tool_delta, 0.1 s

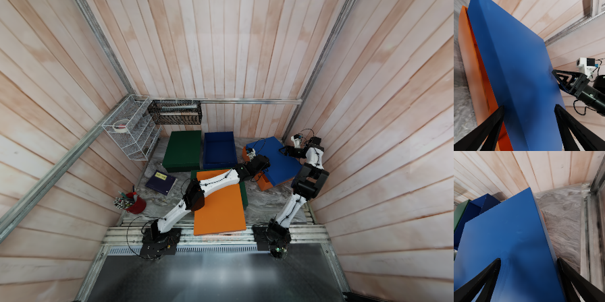R 403 712 593, -46 62 64, 87 46 19, 87. L 226 691 489, 54 47 70, 67 -74 -3, 74. Camera 874, 0 77 64, 100 0 0

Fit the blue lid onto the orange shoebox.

R478485508513494512500 L501515501491500497499
